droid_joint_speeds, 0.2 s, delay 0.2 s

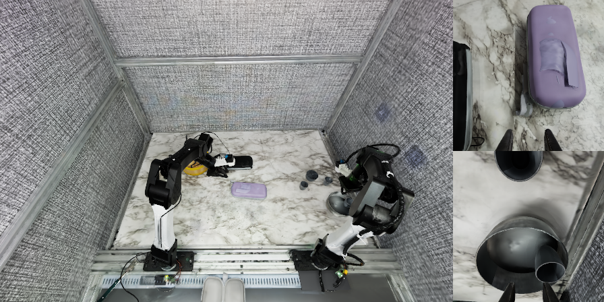R joints -32 98 77 -68 3 -41, 256 -473 103, -2 -4 -100, 15 -99 4, 23. L joints -17 119 92 -56 43 77, 363 70 98, -11 -68 -72, -99 13 3, 26. Camera -144 50 885, 64 2 -77, 0 -100 -2

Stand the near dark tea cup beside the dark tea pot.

[-0.09, -0.02, -0.07, 0.03, 0.00, -0.08, 0.75, 0.00, 0.00, 0.00, 0.00, 0.00, 0.00, 0.72]
